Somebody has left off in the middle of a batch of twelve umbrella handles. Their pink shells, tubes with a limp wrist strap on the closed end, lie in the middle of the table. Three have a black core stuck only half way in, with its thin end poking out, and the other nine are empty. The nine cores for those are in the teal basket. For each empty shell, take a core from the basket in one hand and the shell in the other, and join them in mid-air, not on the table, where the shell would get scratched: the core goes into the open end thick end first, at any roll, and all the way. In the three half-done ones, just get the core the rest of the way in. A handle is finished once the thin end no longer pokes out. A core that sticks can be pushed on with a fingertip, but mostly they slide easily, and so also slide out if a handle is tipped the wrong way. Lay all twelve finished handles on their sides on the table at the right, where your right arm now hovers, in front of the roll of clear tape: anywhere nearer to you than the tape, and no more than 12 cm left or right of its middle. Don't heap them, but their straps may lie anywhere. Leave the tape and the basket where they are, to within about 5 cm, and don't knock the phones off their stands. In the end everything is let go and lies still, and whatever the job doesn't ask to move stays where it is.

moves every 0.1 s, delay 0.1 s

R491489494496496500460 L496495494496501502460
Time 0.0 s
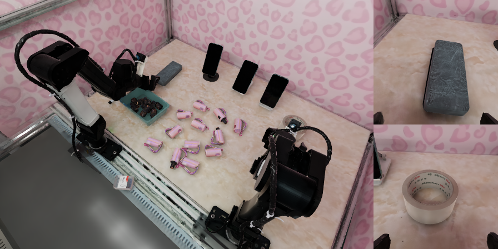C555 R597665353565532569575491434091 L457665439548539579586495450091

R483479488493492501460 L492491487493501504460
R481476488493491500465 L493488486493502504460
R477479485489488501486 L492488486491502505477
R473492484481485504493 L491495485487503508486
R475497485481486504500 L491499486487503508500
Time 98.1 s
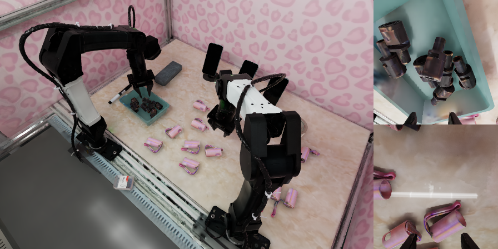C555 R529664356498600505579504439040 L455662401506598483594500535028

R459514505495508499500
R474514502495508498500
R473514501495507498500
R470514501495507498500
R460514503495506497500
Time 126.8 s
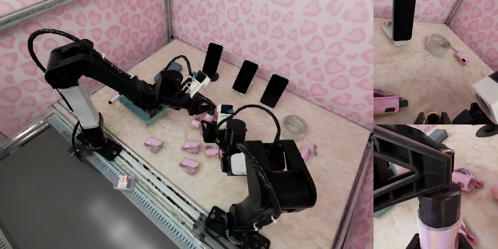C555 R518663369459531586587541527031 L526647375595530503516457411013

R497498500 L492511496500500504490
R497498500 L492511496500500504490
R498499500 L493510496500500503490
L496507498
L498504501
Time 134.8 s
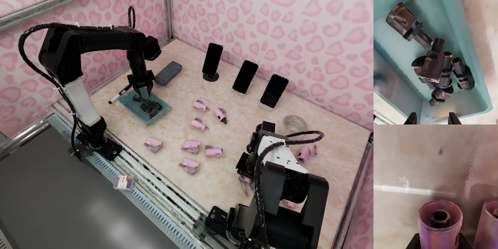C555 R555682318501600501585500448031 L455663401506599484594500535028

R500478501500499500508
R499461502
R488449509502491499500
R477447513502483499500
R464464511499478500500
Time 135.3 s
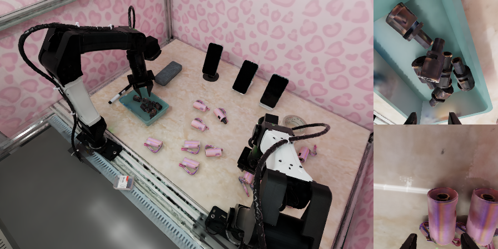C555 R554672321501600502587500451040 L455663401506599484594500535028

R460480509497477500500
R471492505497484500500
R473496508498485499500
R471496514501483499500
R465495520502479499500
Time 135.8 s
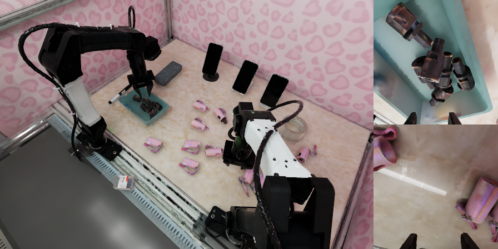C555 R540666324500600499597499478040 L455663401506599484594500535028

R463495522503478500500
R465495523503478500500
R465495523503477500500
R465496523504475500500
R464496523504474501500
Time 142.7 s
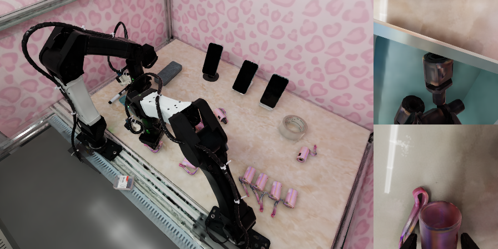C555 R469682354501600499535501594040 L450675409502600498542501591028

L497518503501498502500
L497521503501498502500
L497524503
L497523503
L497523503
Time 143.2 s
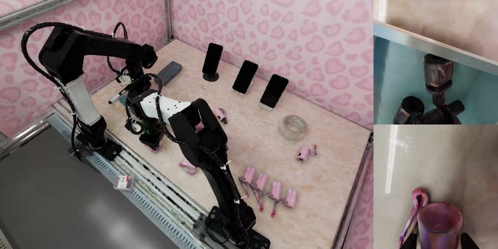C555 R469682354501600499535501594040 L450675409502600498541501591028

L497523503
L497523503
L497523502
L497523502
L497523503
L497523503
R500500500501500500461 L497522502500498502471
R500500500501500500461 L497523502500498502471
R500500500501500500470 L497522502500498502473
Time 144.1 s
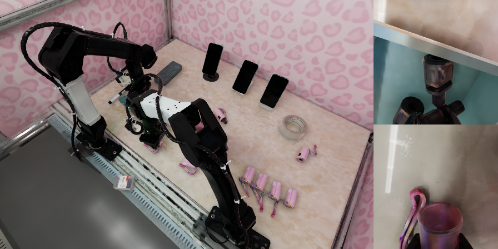C555 R469682353501600499535501594030 L450675409502600499541500591028

R501500500500500499470 L497522502500499503473
R500500500500500500470 L497522502500499503473
L497522502
L497522503
L497522503
L497522502
L497522502
L497522503
L497522502
L497522502
L497522502500499502514
L497522502500499503507
L497522502500499503506
L499518502
L499517500
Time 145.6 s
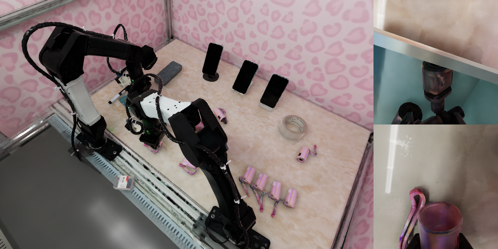C555 R469682353501600499536501593030 L449677410501600500540500591035

L499517500
L499517500
L500504500
L500491500
L505476498
L511460497
L509466496
L503479493
L495491491498498502500
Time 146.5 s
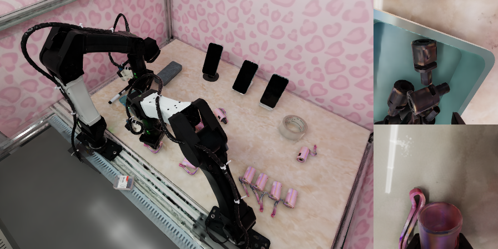C555 R469682353501600499536501593030 L453669411502600501541498591034

L495494493498498502500
L497494495
L498494497
L499494498
L500495500
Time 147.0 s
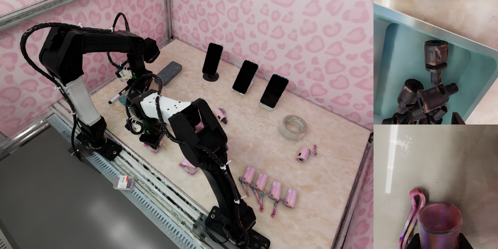C555 R469682353501600499536501593030 L451668409500600498540502592034

L501496501
L502498501
L501499501
hold
hold
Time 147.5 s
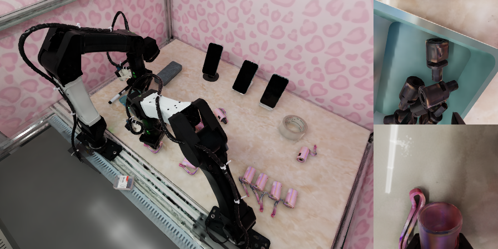C555 R469682353501600499536501593031 L452667409500600499539501592034

hold
L494507500507500497491
L489515499514500494491
L489524501519500492495
L495526508520500492500
L503521516517501493500
L506518519513500495500
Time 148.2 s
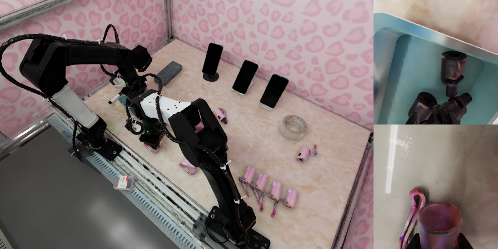C555 R469682353501600499536501593031 L447673405506599512539487591026

L507515517509500496500
L505516513506500498500
L503517509503500499500
L501518507
L501520507
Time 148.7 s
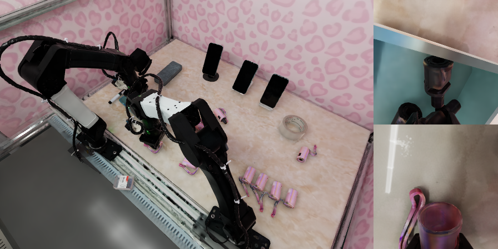C555 R469682353501600499536501593031 L449675409510597520538477590026

L502523507
L502524507
L503523507
L503522507
L503522507
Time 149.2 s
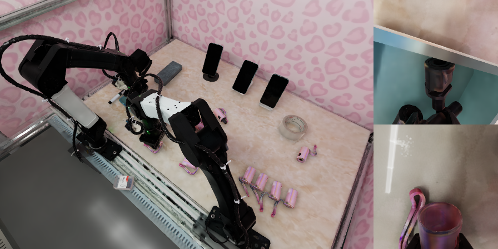C555 R469682353501600499536501593031 L448676409509597520538478590026

L503522507
L503522507
L503522507
L503522507
L503522507
L503522507502501500474
L503522507502501500474
L503521507502501499475
L502521507502501499475
L502521507502501500475
L503521507
L503521507
L502521507
L502521507
L502521507
L502521507
L502521507
L502521507
L502521507502501499514
L502521507502501499507
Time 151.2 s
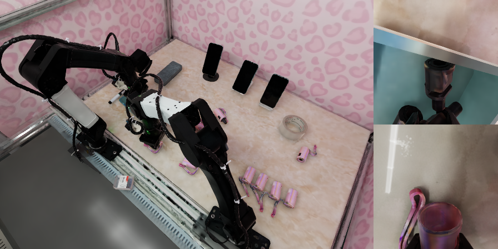C555 R469682353501600499536501593031 L448676409509597520538478590025

L501508504502501500506
L499489497
L503471490
L507456487
L507467489
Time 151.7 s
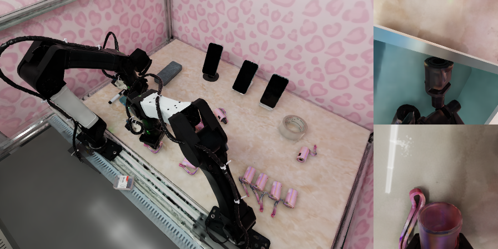C555 R469682353501600499536501593031 L449673409510597522538475589032

L500487492
L493505493496498504500
L494507496497498503500
L497506499
L498506500
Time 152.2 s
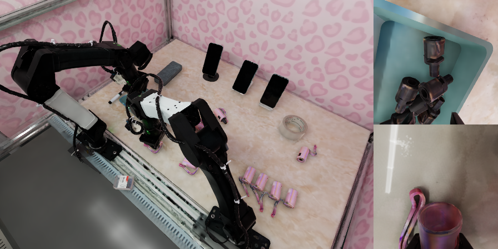C555 R469682353501600499536501593031 L451665406511597523538475589032

L498506501
L498505500
L499504500
L499503500
L500502501
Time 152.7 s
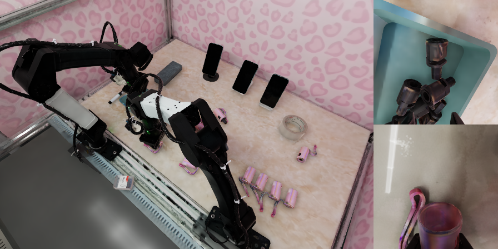C555 R469682353501600499536501593031 L450666406510597522538476589032

hold
hold
hold
hold
hold
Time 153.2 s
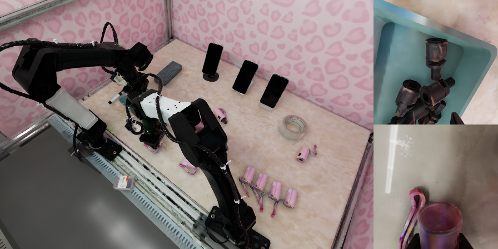C555 R469682353501600499536501593031 L450667406510597522538476589032

hold
L500500499500508502500
L500500499500516504500
L500500498500523506500
L500500498500527507500
L500498498500529507500
L500497498500529507500
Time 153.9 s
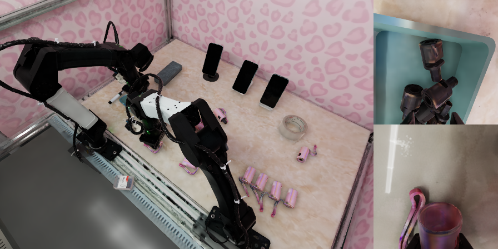C555 R469682353501600499536501593031 L450668406509597521555478581032

L501496498500530506500
L502495499501530506500
L503494500501530505500
L504493500500530505500
L504493501500531505500
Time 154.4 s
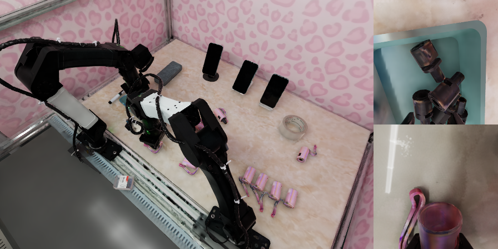C555 R469682353501600499536501593031 L449668405507598518580484558032

L504493500500531504500
L504494499500531504500
L504494499500531504500
L505493500500531504500
L505493500500531503500
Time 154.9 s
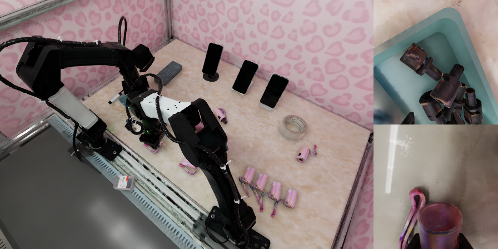C555 R469682353501600499536501593031 L449668405505599516597491524032

L505493500500531503500
L505493500499530503500
L505493500499530503500
L506493500499530503500
L505493500499531502500
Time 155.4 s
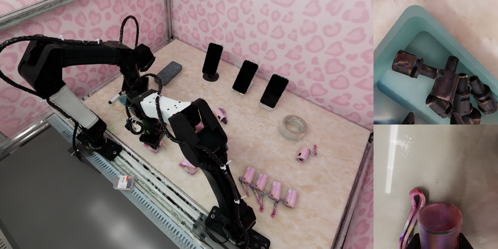C555 R469682353501600499536501593031 L449668405504599513600498490032

L505493500499531502500
L506493500499531502500
L506493501499530502500
L505493501499530502500
L505493501499531501500
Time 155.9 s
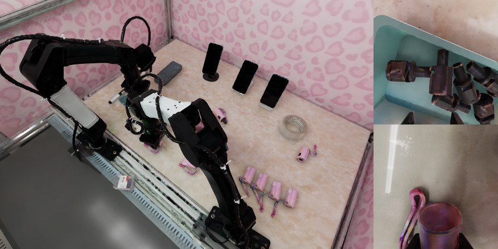C555 R469682353501600499536501593031 L449668404502599511590503457032

L505493500499531501500
L506494501499531501500
L506494501499530501500
L506493501499530501500
L505493501499530500500
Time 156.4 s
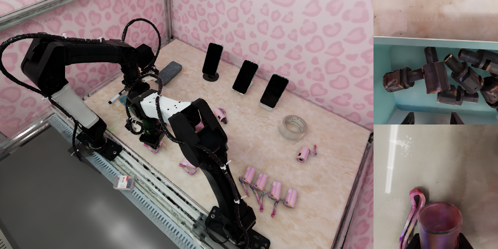C555 R469682353501600499536501593031 L449668404501600509570506429032

L506493501499530500500
L506493501498530500500
L506493501498530500500
L506493501498530500500
L506494500498531499500
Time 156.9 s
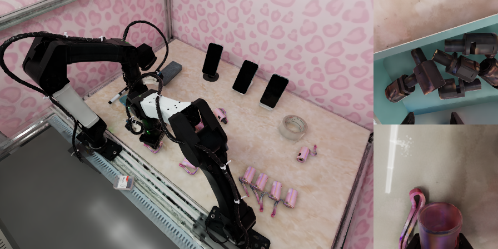C555 R469682353501600499536501593031 L449668404500600508545507411032

L506494500498531499500
L506494500497530499500
L506493500497530499500
L506493500497530499500
L506493499497530498500
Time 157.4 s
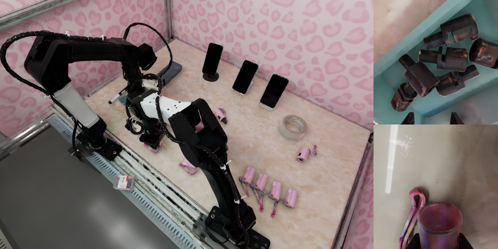C555 R469682353501600499536501593031 L449668404498600506511506401032

L506494499497530498500
L506494499497530498500
L507494499497530498500
L507494499497530498500
L507494499496530498500
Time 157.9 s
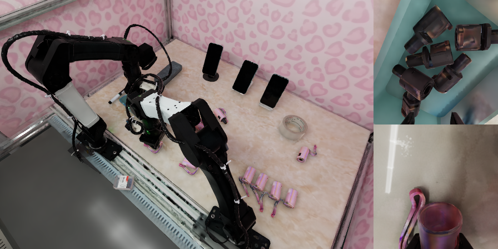C555 R469682353501600499536501593031 L449668404498600505477504403032

L507494498496531498500
L506493498496531497500
L506493497496530497500
L506494497495530497500
L506494497495530497500
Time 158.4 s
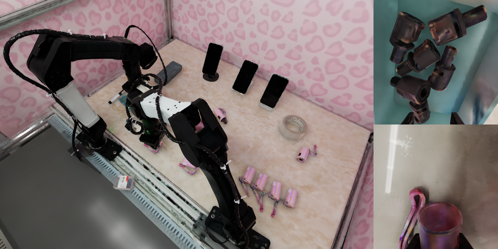C555 R469682353501600499536501593031 L449668404497600503442501418032

L506494497495530497500
L505494496496522497500
L506494496496514497500
L506494497497508497500
L506494497497505496500
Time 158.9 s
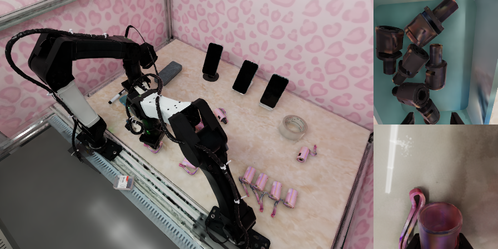C555 R469682353501600499536501593031 L449668404496600502425499434032

L506494497497503496500
L506494497497502496500
L505495497497501497500
L503497498
L501499498
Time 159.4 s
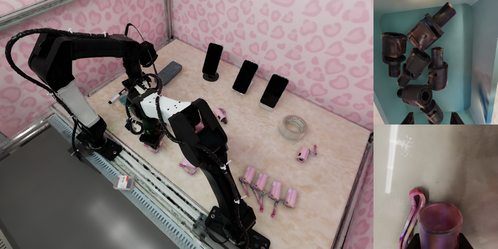C555 R469682353501600499536501593031 L450667403499600500423499436032

hold
hold
hold
hold
hold
L507503491501498500467
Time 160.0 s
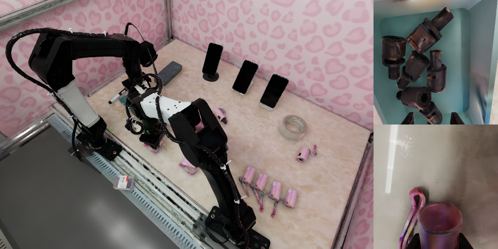C555 R469682353501600499536501593031 L450667403500600498423499436032

L514505481501497501467
L513506481501497501487
L510512482502496501500
L506516487502494500500
L506517489503495500500
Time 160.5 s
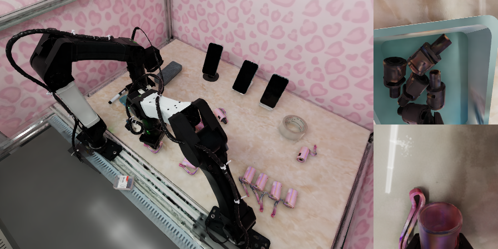C555 R469682353501600499536501593031 L454669397499600497423497436000

L506516493503496499500
L504514498503497499500
L502514500503497500500
L501513500503498500500
L501514499
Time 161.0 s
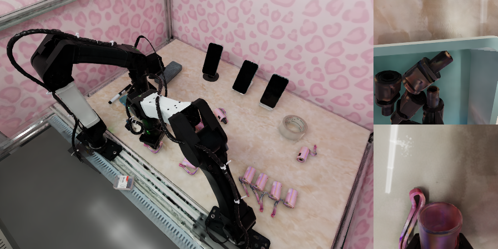C555 R469682353501600499536501593031 L456673395499600498425498433000

L499514499
L500514500
L499512500
L499509500
L499507499
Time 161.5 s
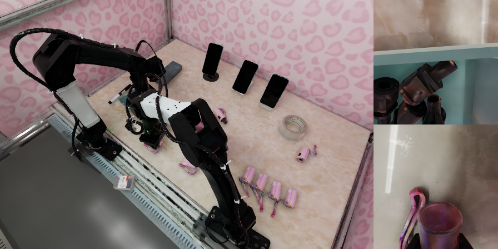C555 R469682353501600499536501593031 L456677395500600499426499433000

L498506499
L498506499
L498505499
L499502500
hold
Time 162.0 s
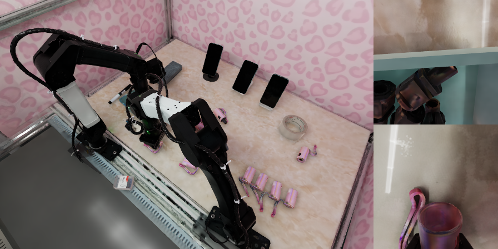C555 R469682353501600499536501593031 L456678395499600500426499433000

hold
L499500500500500500524
L499500500500500500524
L499500500500500500518
L500500500
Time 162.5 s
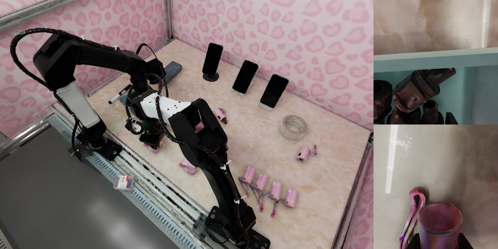C555 R469682353501600499536501593031 L456678395499600500426499433023

L501503501
L501506501
L501507501
L501508501
L501509501
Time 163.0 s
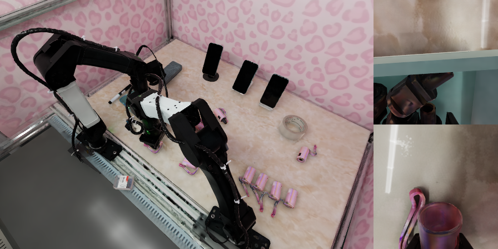C555 R469682353501600499536501593031 L455680394498600500426499433023

L501508501
L502505501
L502502502
L502501502
L502501502
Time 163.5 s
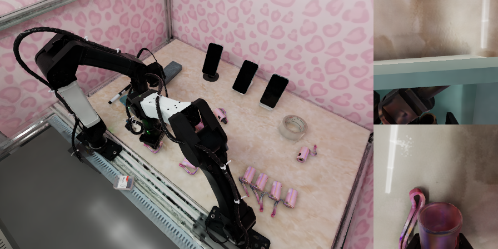C555 R469682353501600499536501593031 L455682394498600499426498433023

L502501502
L502501502
L502500502
L502500501
hold
L501499500500500500476
